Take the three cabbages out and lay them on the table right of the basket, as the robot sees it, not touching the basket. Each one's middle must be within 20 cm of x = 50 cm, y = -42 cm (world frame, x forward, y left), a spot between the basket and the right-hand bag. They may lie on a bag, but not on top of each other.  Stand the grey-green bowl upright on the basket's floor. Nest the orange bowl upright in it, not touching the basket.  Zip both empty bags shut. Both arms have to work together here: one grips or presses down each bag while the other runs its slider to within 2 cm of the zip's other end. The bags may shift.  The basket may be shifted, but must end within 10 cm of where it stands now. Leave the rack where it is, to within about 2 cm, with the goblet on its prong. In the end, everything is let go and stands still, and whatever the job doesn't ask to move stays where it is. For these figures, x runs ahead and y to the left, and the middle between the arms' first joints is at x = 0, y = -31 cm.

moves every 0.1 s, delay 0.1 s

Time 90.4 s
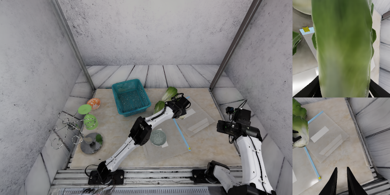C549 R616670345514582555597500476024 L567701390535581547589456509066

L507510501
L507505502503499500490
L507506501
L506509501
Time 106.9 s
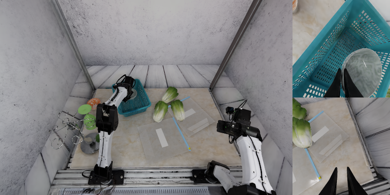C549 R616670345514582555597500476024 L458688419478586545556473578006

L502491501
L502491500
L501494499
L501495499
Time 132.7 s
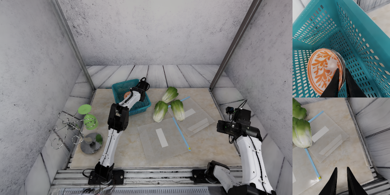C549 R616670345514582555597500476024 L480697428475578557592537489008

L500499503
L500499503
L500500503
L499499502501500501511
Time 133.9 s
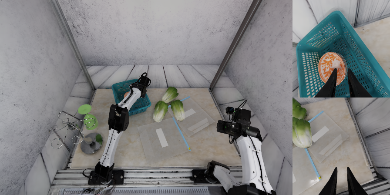C549 R616670345514582555597500476024 L483685426476578558592537489023

L486437458500499501500
L481442461
L481460467500499501500
L487489479497499503500
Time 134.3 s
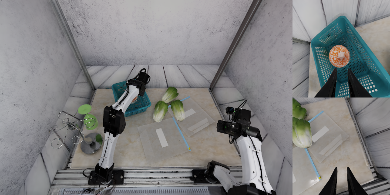C549 R616670345514582555597500476024 L480665417477575562593536490023

L492509488495499503500
L496514494495500503500
L496512496496500503500
L497511496497500503500
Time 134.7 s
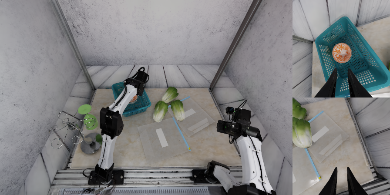C549 R616670345514582555597500476024 L478665414477576560593536490023

L498511496497500502500
L497509497498500502500
L498503500
hold
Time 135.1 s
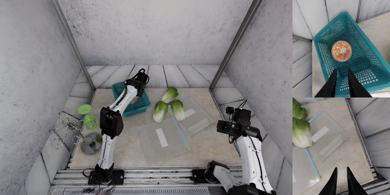C549 R616670345514582555597500476024 L478668413475578558592538489023

L500497501
L500497501
L500497501
L500497501
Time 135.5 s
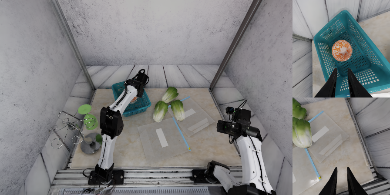C549 R616670345514582555597500476024 L478668413475578558592538489023

L501497501
L501497501
L500496500
L500496500
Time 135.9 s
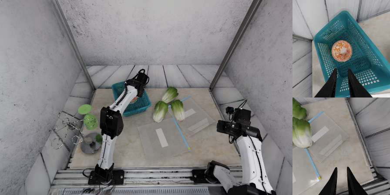C549 R616670345514582555597500476024 L478668414475577558592538489023

L500497500
L500497500
L500497500
L500497500
L500497500
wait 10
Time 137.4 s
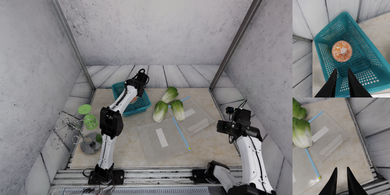C549 R616670345514582555597500476024 L478667414475577559592538489023

hold
hold
hold
hold
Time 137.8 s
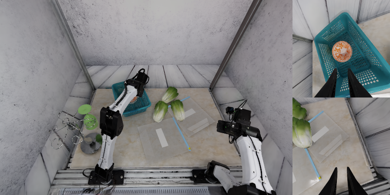C549 R616670345514582555597500476024 L478667414475577559592538489023

done
